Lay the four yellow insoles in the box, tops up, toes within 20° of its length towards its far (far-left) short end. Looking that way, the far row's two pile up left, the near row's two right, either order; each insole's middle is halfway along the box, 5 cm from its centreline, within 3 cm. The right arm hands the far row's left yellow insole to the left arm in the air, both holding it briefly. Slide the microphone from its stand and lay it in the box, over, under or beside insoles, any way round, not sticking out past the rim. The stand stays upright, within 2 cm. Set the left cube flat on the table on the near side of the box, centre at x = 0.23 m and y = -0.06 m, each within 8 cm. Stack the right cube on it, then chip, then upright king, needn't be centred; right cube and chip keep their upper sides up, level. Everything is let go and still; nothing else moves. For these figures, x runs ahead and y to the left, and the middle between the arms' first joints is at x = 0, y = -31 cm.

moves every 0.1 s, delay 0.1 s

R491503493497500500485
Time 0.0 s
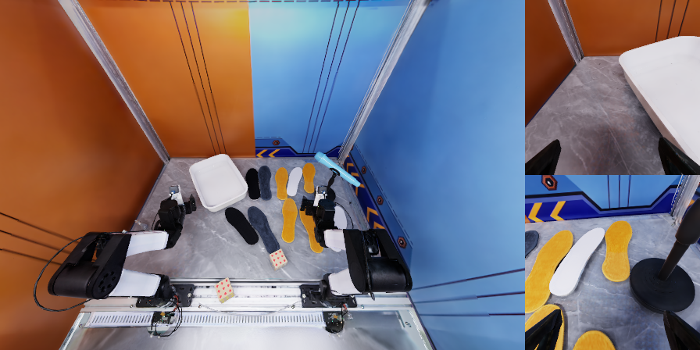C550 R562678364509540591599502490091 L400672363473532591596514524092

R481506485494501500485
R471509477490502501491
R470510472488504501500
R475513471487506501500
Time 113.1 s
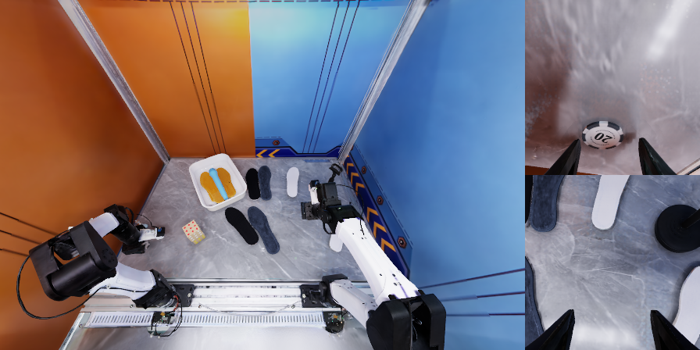C550 R550664342495583556600500509067 L364697311491599496534499406055

L499514504
L499514504
L498514504
L500500500
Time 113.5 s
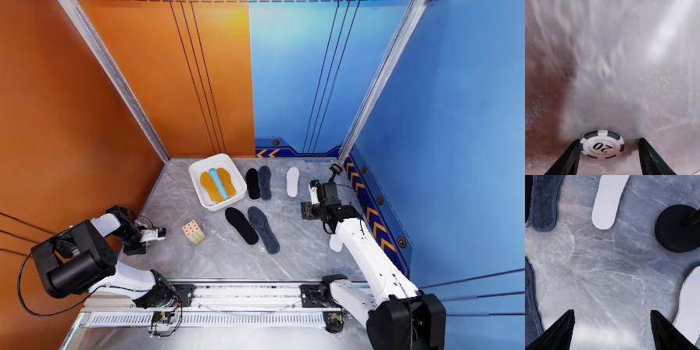C550 R550664342495583556600500509067 L364699311491599496534499406055

L500500500
L500499501
hold
L499500501
hold
L499500501501500500495
L499500501501500500495
L499500501500500500492
L499500501500500501492
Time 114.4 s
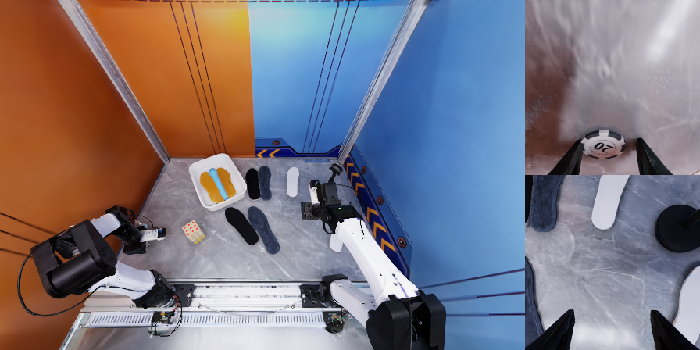C550 R550664342495583556600500509067 L364699311491599496534499406049

L499500501500500501492
L499500501500500500492
L499500501500500500492
L499500501500500501492
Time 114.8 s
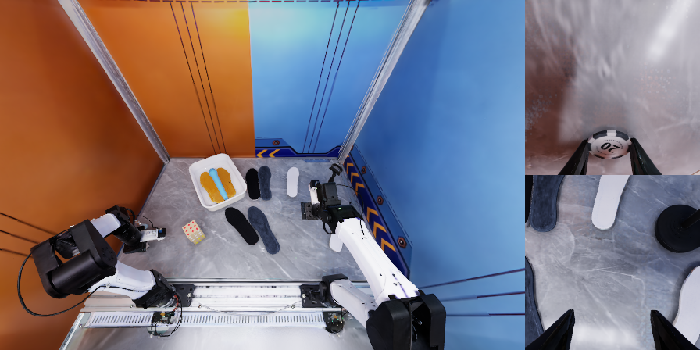C550 R550664342495583556600500509067 L364699311491599496534499406039

L499500501500500500492
L499500501500500500495
L499500501500500500495
L499500501500500501506
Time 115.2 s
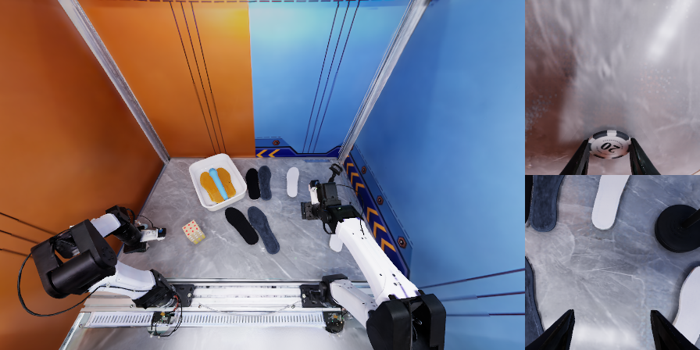C550 R550664342495583556600500509067 L364699311491599496534499406038

hold
L502488501
L505475502
L518461504500507500500
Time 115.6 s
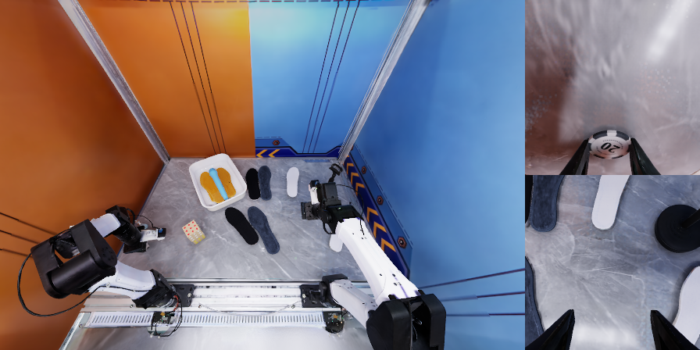C550 R550664342495583556600500509067 L364697311491599496534499406038

L532453506500513500500
L547454503498517499500
L554458499496518498500
L557462497495518498500
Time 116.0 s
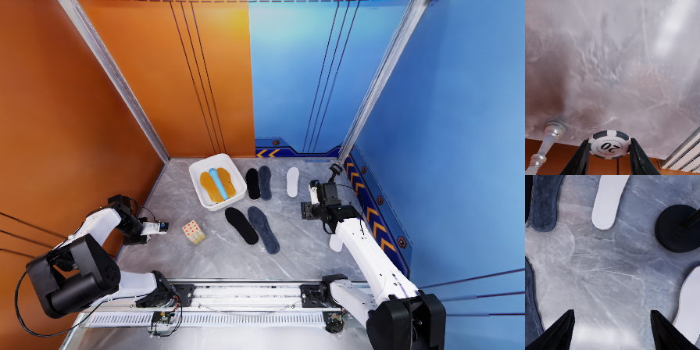C550 R550664342495583556600500509067 L375682317488599502517504401038

L557465498495517498500
L553472497495514498500
L547478496496512499500
L541483495496509499500
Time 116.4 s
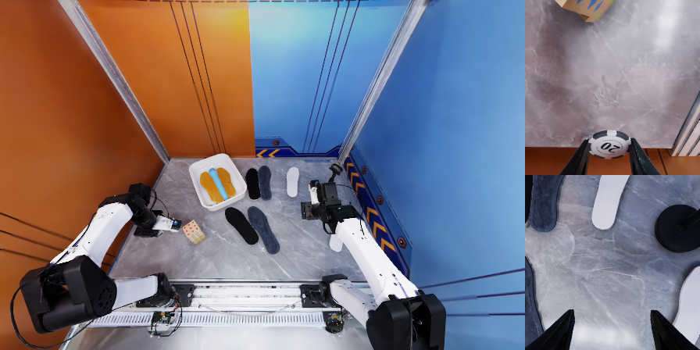C550 R550664342495583556600500509067 L392672319489599503494502400038

L540485497497509500500
L541485500498509500500
L540486502498509500500
L540488502498509500500
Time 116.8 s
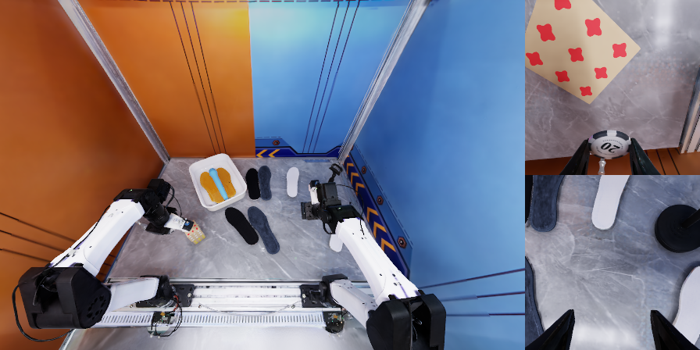C550 R550664342495583556600500509067 L407667321490599504479502402038

L537491502497508500500
L533493501497507500500
L521495499498503500500
L515504498498501500500
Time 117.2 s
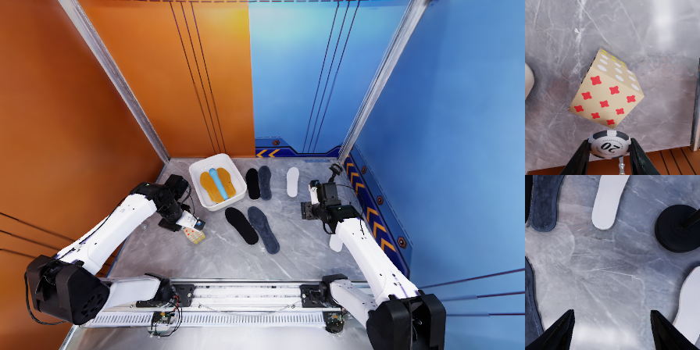C550 R550664342495583556600500509067 L418665323490599505469502405038

L511510498498501500500
L512513499
L511515500498501500500
L508513499
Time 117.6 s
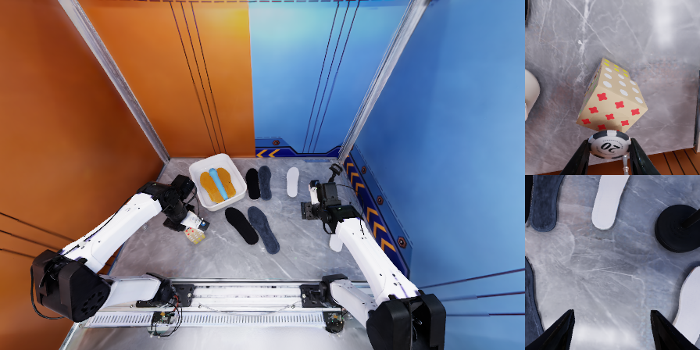C550 R550664342495583556600500509067 L421667323490599504467501406038

L505512499
L503511499
L502513498
L502514498
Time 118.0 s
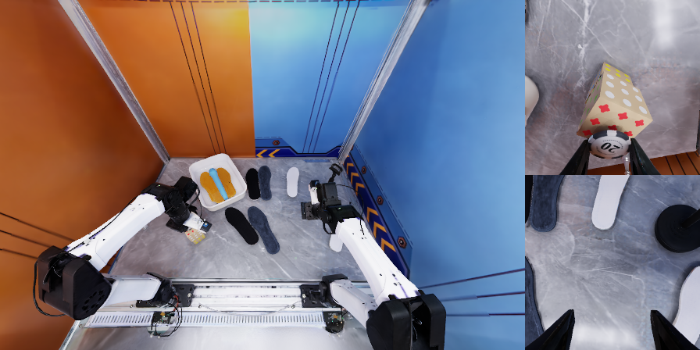C550 R550664342495583556600500509067 L421668323490599504467501406038

L502515498
L503512499
L503509499
L503506499
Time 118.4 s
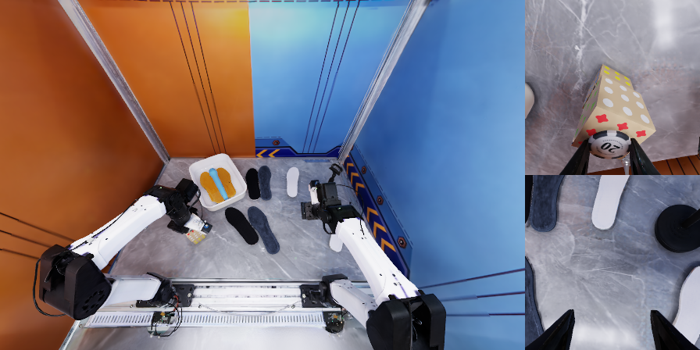C550 R550664342495583556600500509068 L421671323490599504467501406038

L503506499
L502506499
L502506499
L502506499
L502506498
L502506498
L502505497
L502505497
L501505498
L500501498
L499497498
L499498499498500500515
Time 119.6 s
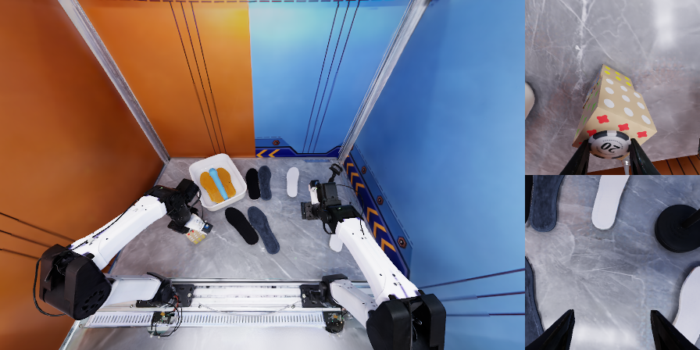C550 R550664342495583556600500509068 L421671323490599505467501406038

L500498499499500500515
L500498499499501500509
L499498498
L499498498
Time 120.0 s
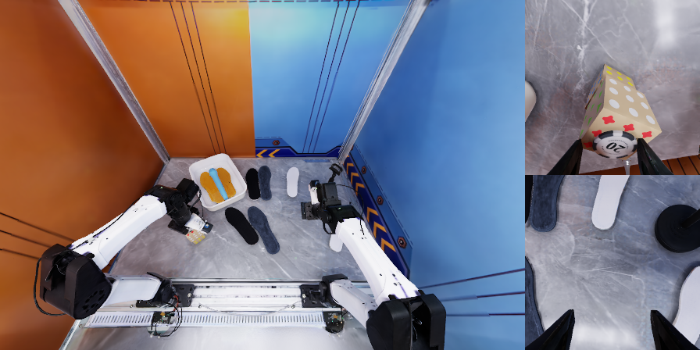C550 R550664342495583556600500509068 L421671323490599505467501406052

L499498498
L495486498
L491474499498499500500
L478476503499495501500
L464486506499490502500
L459497502498488503500
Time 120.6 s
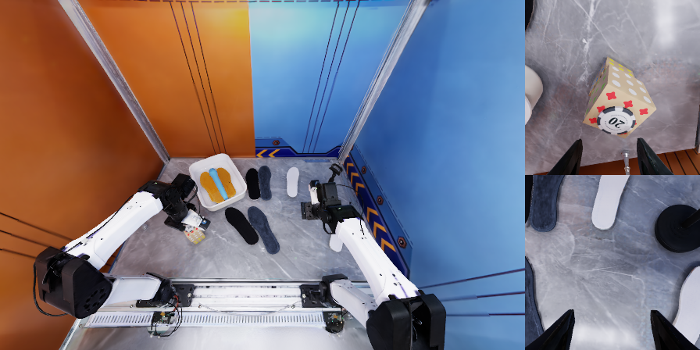C550 R550664342495583556600500509068 L417665325490599504473501404052

L457502503498488504500
L457503506499489505500
L454505508500489506500
L453505510501489506500
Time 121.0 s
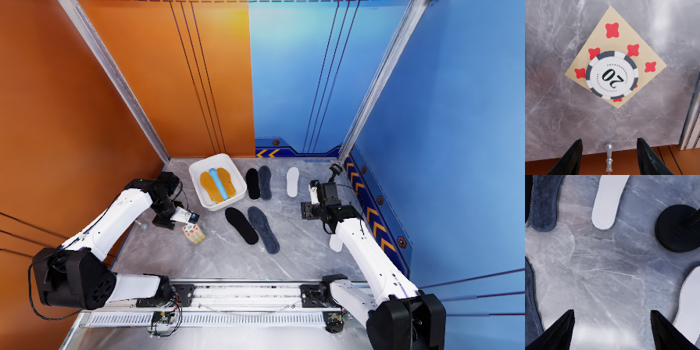C550 R550664342495583556600500509068 L404667325487599499488497401052

L453505512502489506500
L453505512502490506500
L452504514502490506500
L451503516503489507500
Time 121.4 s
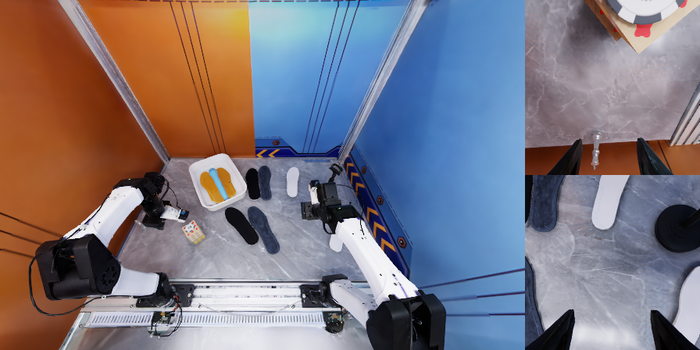C550 R550664342495583556600500509068 L390670327485599495503495400052

L451501517504489507500
L450502516503489507500
L450502515503489507500
L452501514503489507500
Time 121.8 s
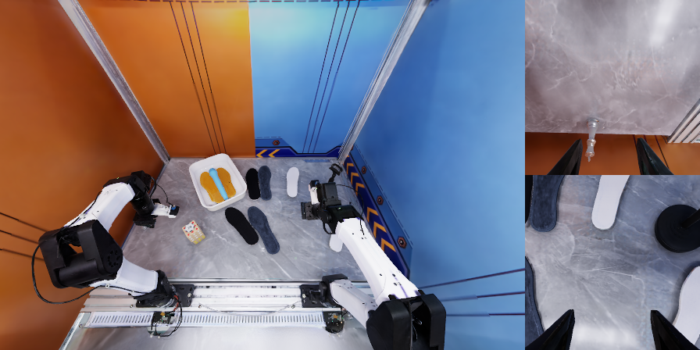C550 R550664342495583556600500509068 L377673331483598493517496402052

L464499511503492506500
L469498509502494506500
L472498508502495506500
L472498508501494505500
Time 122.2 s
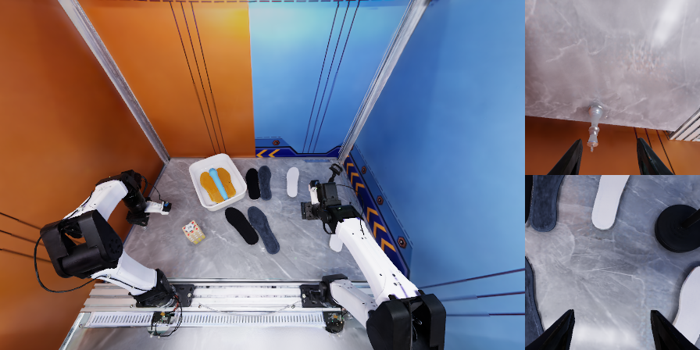C550 R550664342495583556600500509068 L368674333481598492525497403052

L474498507501494505500
L477497506502495505500
L480497504502496505500
L481497503502496504500
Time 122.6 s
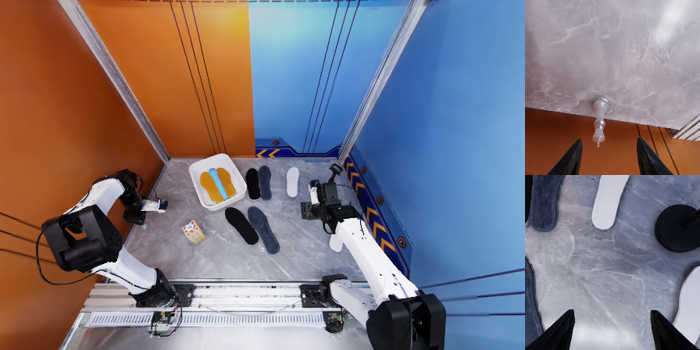C550 R550664342495583556600500509068 L363675334480597491529497404052

L481497504501496504500
L481497505501496504500
L482497505501496504500
L486496503501496504500
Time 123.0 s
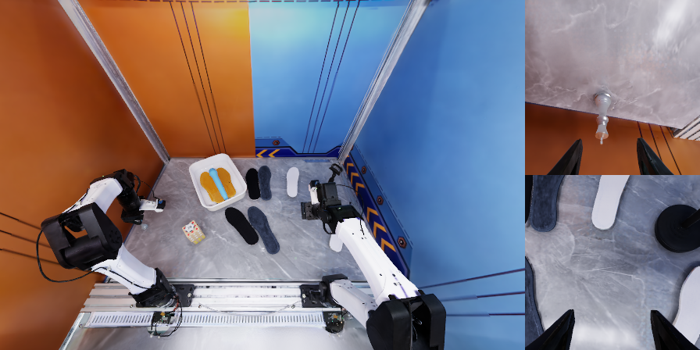C550 R550664342495583556600500509068 L360676335479597490532497405052

L488496502501497504500
L490495501501498504500
L490495501501498504500
L490495501501498504500
L491496501502498504500
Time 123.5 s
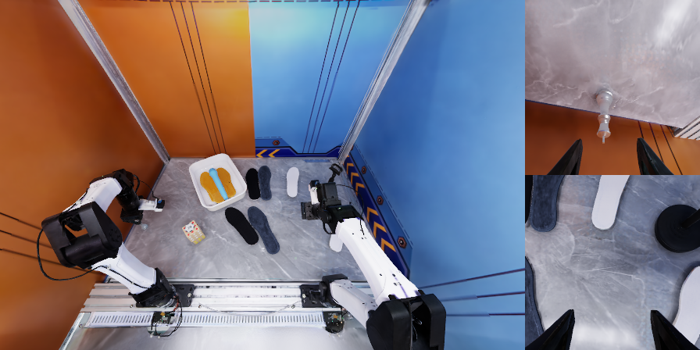C550 R550664342495583556600500509068 L359676335479597490533497406052

L492496502502498503500
L494497501
L497497501
L499498501
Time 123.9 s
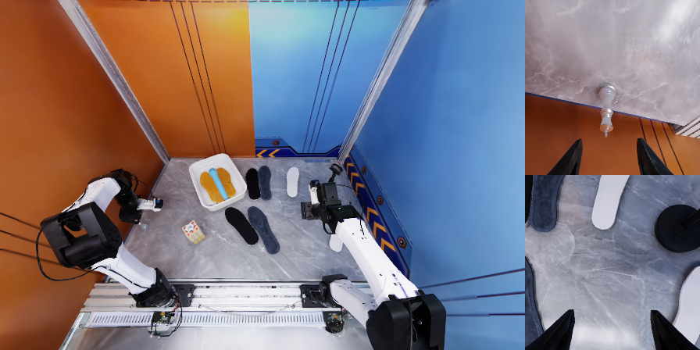C550 R550664342495583556600500509068 L357675335476597491534499406052

hold
hold
L497509501
L494520501
L492530500
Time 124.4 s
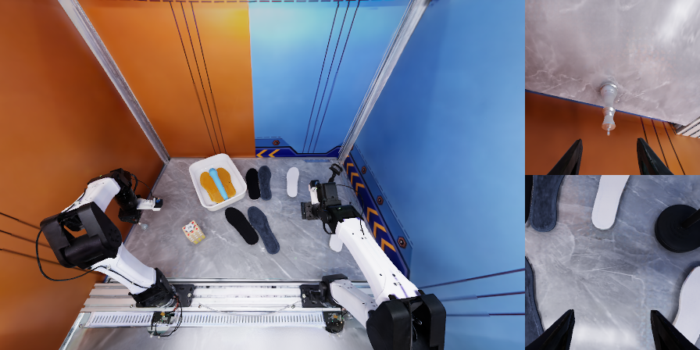C550 R550664342495583556600500509068 L356675336475597493535502406052

L493539497
L494540496497502498500
L494536498498502499500
L496525499
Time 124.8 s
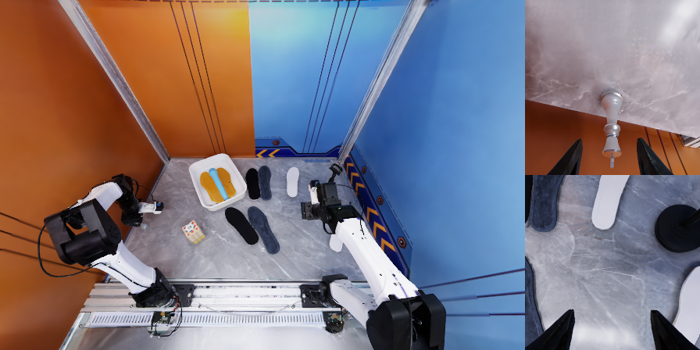C550 R550664342495583556600500509068 L353685336476597491537501407052

L499516499
L501510498499503499500
L503509496498503499500
L504509494497503498495
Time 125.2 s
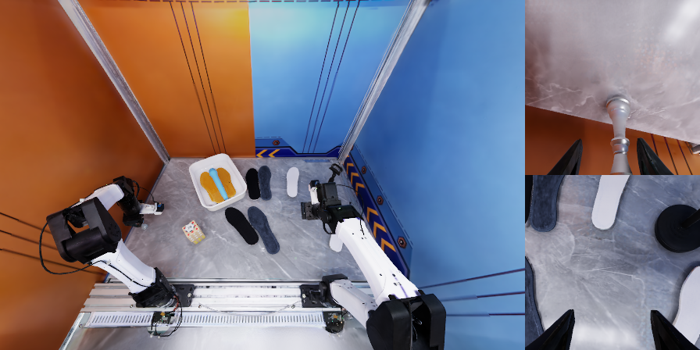C550 R550664342495583556600500509068 L352687337475596493536503407052

L504509493497502498495
L503507494497502498492
L502505496498501499492
L501503498499501499492
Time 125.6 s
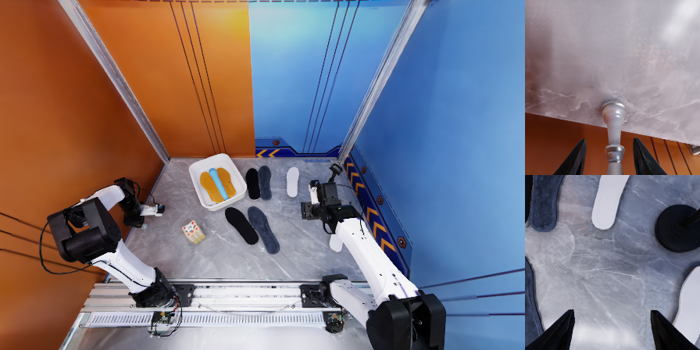C550 R550664342495583556600500509068 L353689336476597492535501406042

L501502499499500499492
L501501500499500499492
L501501500500500500492
L500499500500500500492
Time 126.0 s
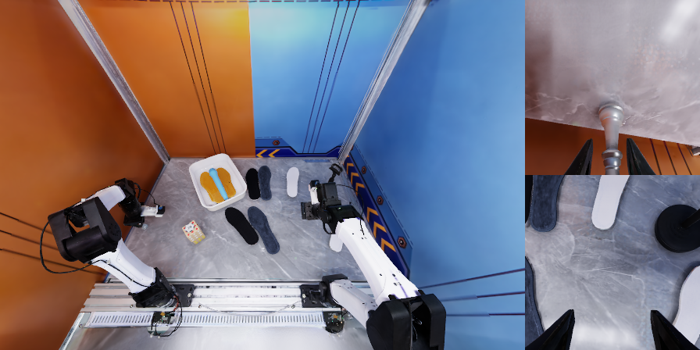C550 R550664342495583556600500509068 L353690335476597491534499406030

L500498500500500500492
L500498500500500500492
L500498500500500500492
L500498500500500500492
